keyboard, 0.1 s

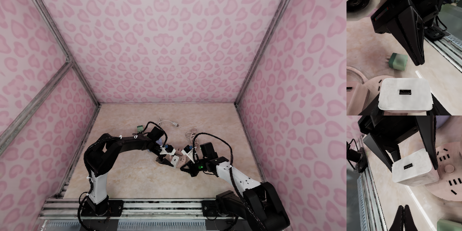R 46 809 291, -81 58 5, 45 58 68, 0. L -3 818 338, 81 42 -42, -45 -4 -89, 54. Camera 891, -1 77 64, 100 1 0

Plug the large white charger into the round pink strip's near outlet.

L> a3 f8 s1 j1 x41
